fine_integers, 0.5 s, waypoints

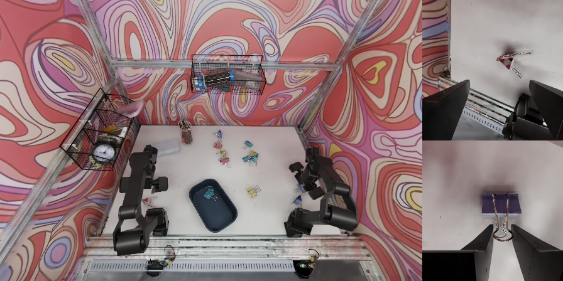R 197 -392 55, 5 -16 -99, -93 -36 1, 17. L 112 377 139, -10 33 -94, 21 -92 -34, 69. Camera -206 81 883, 64 0 -76, 1 -100 1
19746,-39187,5506,25056,-17120,2044,1651,11223,37679,13855,-27767,-3226,826,6921

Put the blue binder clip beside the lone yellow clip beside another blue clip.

19737,-39250,4962,25064,-17113,1976,3786,11224,37682,13834,-27821,-3217,708,7020
